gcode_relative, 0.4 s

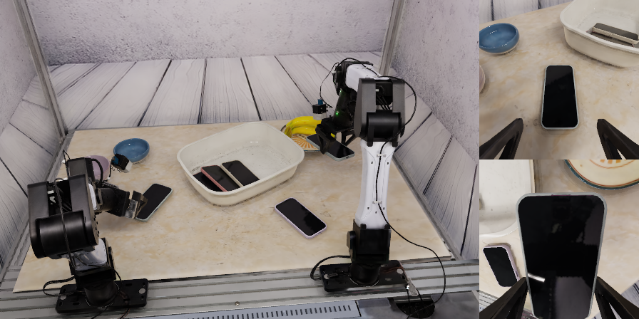R 390 -326 132, 4 11 -99, 43 -90 -8, 75. L 268 268 89, 70 -42 -58, -51 -86 2, 86. Camera -614 38 865, 79 -6 -60, -9 -100 -1

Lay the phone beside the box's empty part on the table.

T1 G91 G1 X-6.4 Y-22.8 Z-61.0 A-0.3 B-0.6 C-0.3 S34.7
T2 G91 G1 X0.0 Y0.0 Z0.0 A0.0 B0.0 C0.0 S87.2
